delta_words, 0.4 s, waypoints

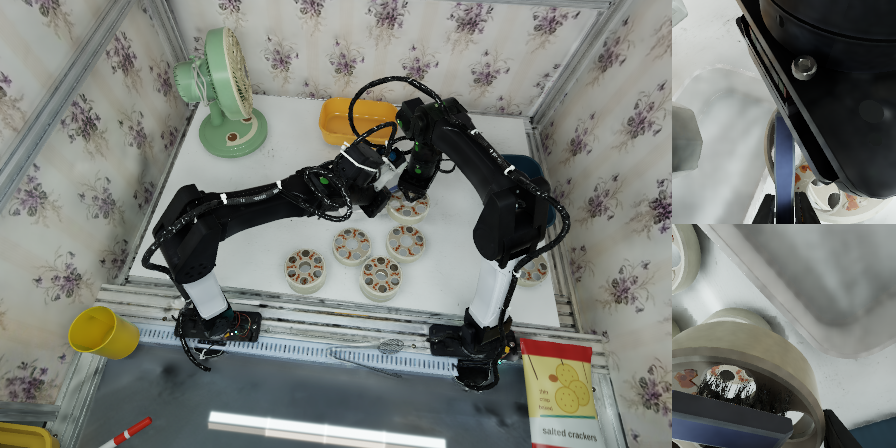R 192 742 506, 1 100 -1, 49 0 87, 42. L 118 717 484, 62 66 41, 56 0 -83, 10. Camera 894, 0 87 49, 100 0 0

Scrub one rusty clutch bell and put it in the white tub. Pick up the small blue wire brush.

R right 0 close 42 L left 4 up 4 near 3 tipaway 0 close 10
